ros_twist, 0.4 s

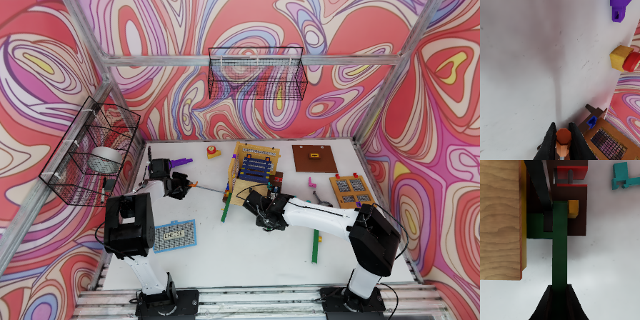R 259 -53 78, 38 -8 -92, -22 -97 -1, 14. L 431 276 68, 53 -37 -76, 75 -22 62, 11. Camera -119 63 905, 63 -1 -77, -2 -100 -1

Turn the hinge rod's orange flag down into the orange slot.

right_twist: {linear: {x: 0.000, y: 0.000, z: 0.000}, angular: {x: 0.00, y: 0.00, z: 0.00}}
right_gripper: {position: 0.000}
left_twist: {linear: {x: 0.001, y: -0.003, z: 0.002}, angular: {x: 0.01, y: 0.02, z: -0.01}}
left_gripper: {position: 0.000}
